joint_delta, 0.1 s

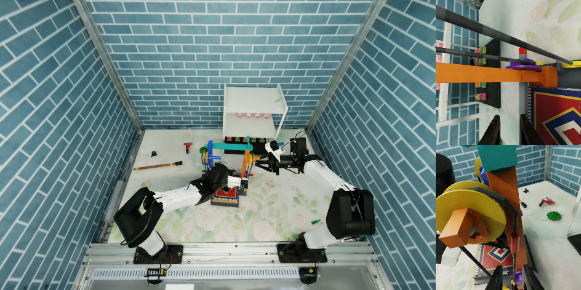R joints 3 89 61 -27 -72 -44, 327 -130 214, 14 96 -26, 97 -18 -15, 23. L joints -47 91 49 10 -5 64, 317 -21 132, 63 -57 -52, -62 3 -78, 23. Camera -122 58 892, 63 -1 -78, -1 -100 0

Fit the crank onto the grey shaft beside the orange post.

R494493509496499500501 L500500500500500500501
